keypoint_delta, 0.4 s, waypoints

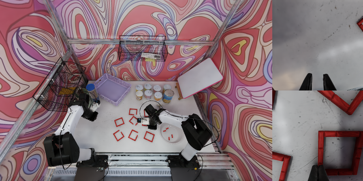R 110 876 344, -19 98 8, 10 -6 99, 0. L -308 774 362, 6 99 15, 93 0 -36, 18. Camera 896, 0 78 63, 100 -1 0

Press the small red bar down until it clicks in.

R501500501496499504496498504 L500500500504500498496500502
